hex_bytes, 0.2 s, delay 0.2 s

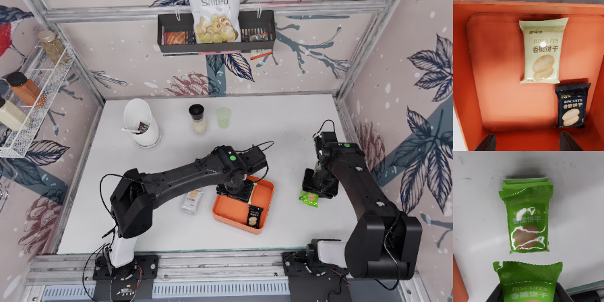R 276 766 300, 0 100 -3, 94 -1 -34, 40. L 19 770 295, 8 100 3, 94 -7 -35, 56. Camera 866, -2 85 52, 100 2 0

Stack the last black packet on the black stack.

8007FF7FE8008008009707A08C07F97FA82380B634
